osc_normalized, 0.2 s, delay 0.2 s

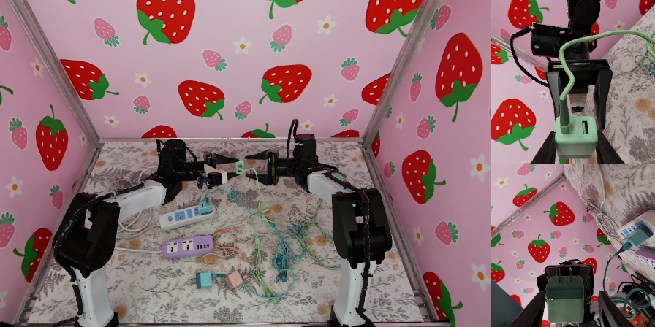R 443 -71 198, 17 97 -17, -61 -3 -79, 55. L 422 -24 221, 20 -97 -12, -59 -2 -81, 39. Camera -126 -54 887, 65 0 -76, -1 -100 0

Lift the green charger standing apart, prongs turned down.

[0.033, -0.120, -0.003, -0.120, -0.015, -0.005, -0.17, -0.073, 0.070, -0.020, -0.015, 0.133, 0.020, 1.00]
